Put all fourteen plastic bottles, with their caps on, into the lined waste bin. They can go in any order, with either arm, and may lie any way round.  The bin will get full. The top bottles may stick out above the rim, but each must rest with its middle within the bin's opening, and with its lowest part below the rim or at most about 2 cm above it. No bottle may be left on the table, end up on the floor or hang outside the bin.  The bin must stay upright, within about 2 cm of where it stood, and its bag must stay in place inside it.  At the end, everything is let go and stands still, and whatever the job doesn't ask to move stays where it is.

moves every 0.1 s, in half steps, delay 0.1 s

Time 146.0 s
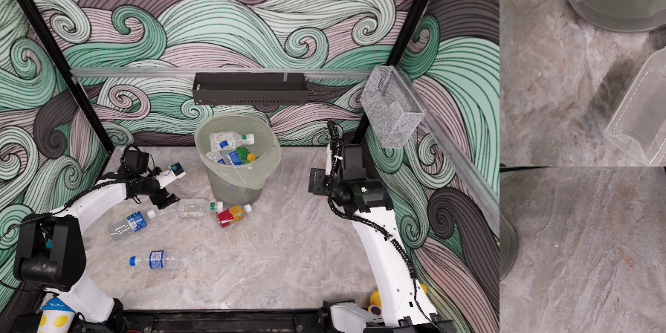C549 R554648364500570571600506494068 L431688384539582542545523414088

R578526466511504490500 L567522434470582514500
R540512480509498494500 L541518441476558509500
R515504491508494495500 L523514448479536503500
R496496500506492499500 L510512457484518499500
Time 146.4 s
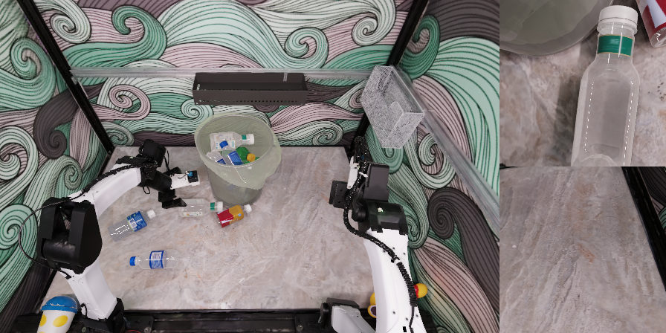C549 R568652359509567573599502486068 L441690381542588520510517402088

R492498497503492499500 L507508469487510499500
R493500496 L509506478489508495500
R494502494 L509506478489506495500
R494502494 L508504484490504496500
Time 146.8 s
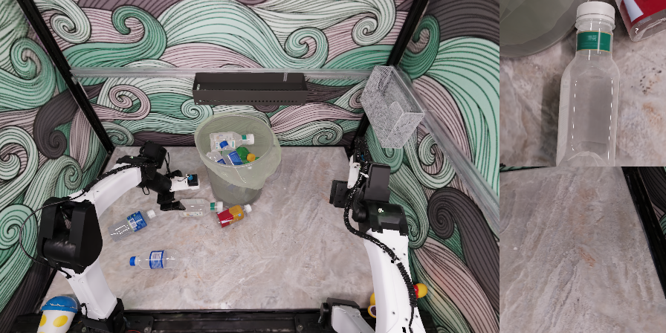C549 R567652360508566574599501489068 L441690379542589515505514401088

R496502495 L506504490492502497500
R498502496 L505500496
L504500498
hold
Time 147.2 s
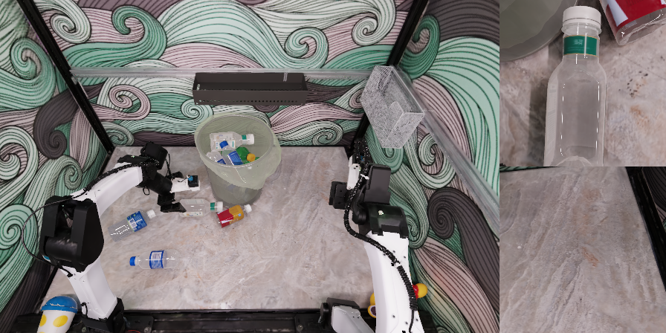C549 R566652359506566575600501490068 L442691377544589511504510401088

hold
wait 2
L499542513502504501500
L499584525502508501500
L497616527500508500500
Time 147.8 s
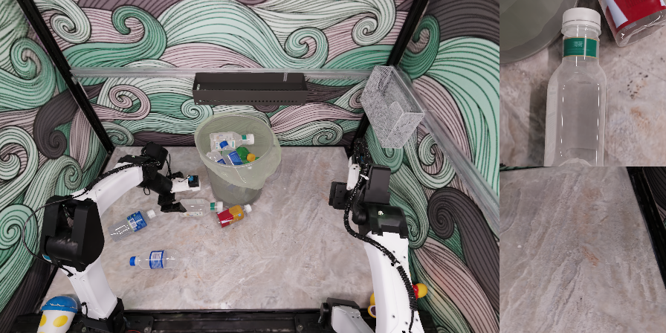C549 R566652359506566575600501490068 L442693378544589511503511401088

L495628523
L496602518506504499500
L497574524511502497500
L497546524511500497500
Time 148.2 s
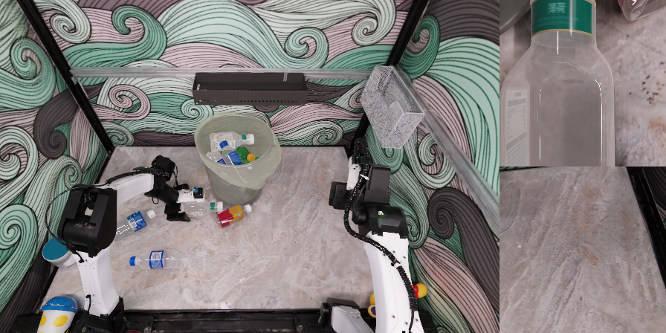C549 R566652359506566575600501490068 L443712379543590505499506400088

L495532520508500498500
L493520512506498499460
L492514505503498499460
L492512502503498499460
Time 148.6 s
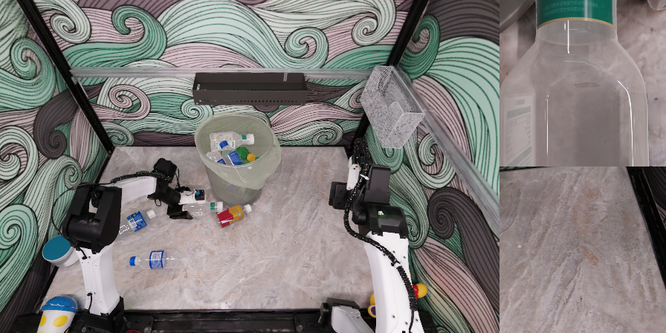C549 R566652359506566575600501490068 L443715381544589508498510401061

L491512499500498500460
L491512499500498500460
L491512499500498500460
L491512499500498500460
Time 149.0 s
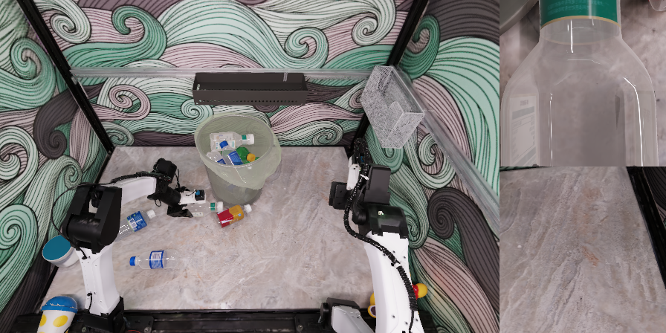C549 R566652359506566575600501490068 L443716381545589509498511401052

L487472494504504500490
L484432488509510501490
L480384478517518499490
L482336472524522496490
